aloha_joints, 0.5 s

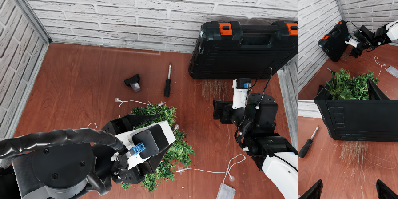R joints 9 90 58 -6 -1 0, 446 -239 146, 76 12 -64, 15 -99 -1, 85. L joints -52 73 88 -36 -1 15, 242 -5 406, 58 -73 -37, -81 -53 -24, 54. Camera 150 3 757, 41 5 -91, 11 -99 0
[-0.915, 1.277, 1.538, -0.628, -0.019, 0.259, 0.57, 0.152, 1.577, 1.008, -0.110, -0.009, -0.001, 0.90]

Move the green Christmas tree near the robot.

[-0.919, 1.154, 1.546, -0.754, -0.018, 0.260, 0.58, 0.152, 1.577, 1.008, -0.107, -0.009, -0.001, 0.91]
